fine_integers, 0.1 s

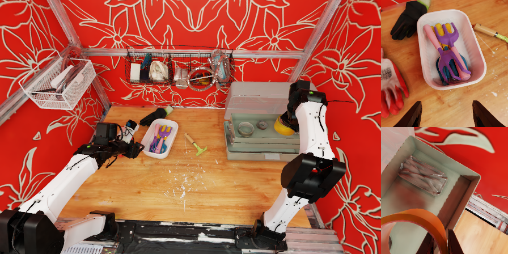R 382 -472 246, 23 -48 -85, -86 -51 5, 15. L 323 235 163, 63 -29 -72, -42 -91 1, 60. Camera -98 -34 794, 65 3 -76, 4 -100 -1
38193,-47153,24608,23980,-13429,6462,1526,32321,23527,16289,27072,-5858,10835,5974

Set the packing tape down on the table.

37866,-47170,26870,23792,-13518,7299,0,32321,23527,16289,27058,-5856,10829,5985
